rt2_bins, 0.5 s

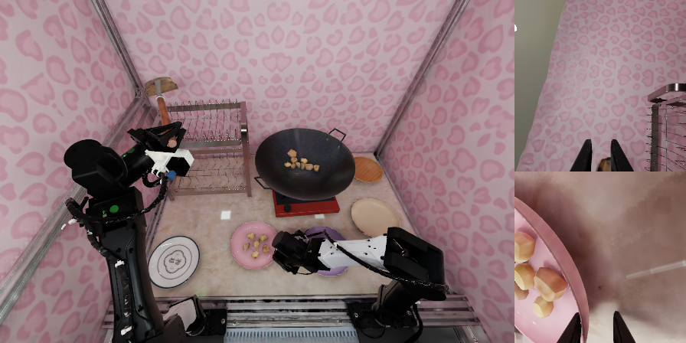R 191 19 26, 28 39 -88, -50 -72 -48, 25. L 315 261 564, 75 -65 13, 3 -17 -99, 18. Camera -96 80 871, 66 0 -75, -3 -100 -3

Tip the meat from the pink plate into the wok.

0 130 131 123 128 128 128 255 128 128 128 128 128 128 255
